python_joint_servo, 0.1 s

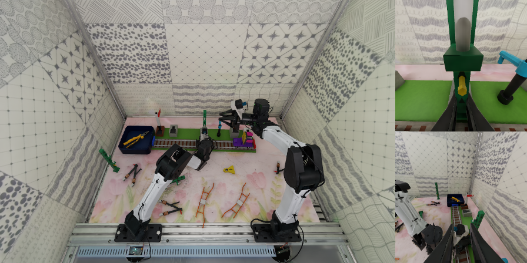R joints 9 107 82 11 -68 -20, 449 -75 297, 21 97 -8, 97 -20 10, 30. L joints -40 145 82 55 -38 -4, 535 3 58, 99 -1 -11, -1 -100 1, 16. Camera -135 44 878, 64 0 -76, 0 -100 0
right.servo_j([0.154, 1.868, 1.434, 0.192, -1.188, -0.341])
right.gripper.move(0.030)
left.servo_j([-0.694, 2.532, 1.439, 0.965, -0.666, -0.068])
left.gripper.move(0.016)

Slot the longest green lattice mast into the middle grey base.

left.servo_j([-0.684, 2.558, 1.469, 0.960, -0.650, -0.066])
left.gripper.move(0.000)
